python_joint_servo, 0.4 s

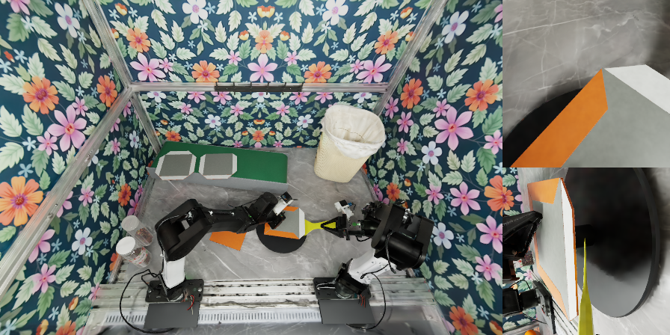R joints -33 91 41 -69 -59 -36, 201 -265 103, 25 85 -45, -9 -45 -89, 7. L joints -56 107 57 13 3 2, 271 -108 89, 40 -68 -61, -86 -51 0, 0. Camera -146 42 898, 64 -2 -77, -2 -100 1
right.servo_j([-0.578, 1.589, 0.711, -1.202, -1.035, -0.627])
right.gripper.move(0.007)
left.servo_j([-0.980, 1.865, 0.997, 0.224, 0.050, 0.027])
left.gripper.move(0.000)

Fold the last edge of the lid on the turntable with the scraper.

right.servo_j([-0.565, 1.585, 0.710, -1.253, -1.141, -0.671])
right.gripper.move(0.000)
left.servo_j([-0.990, 1.880, 0.997, 0.205, 0.037, 0.014])
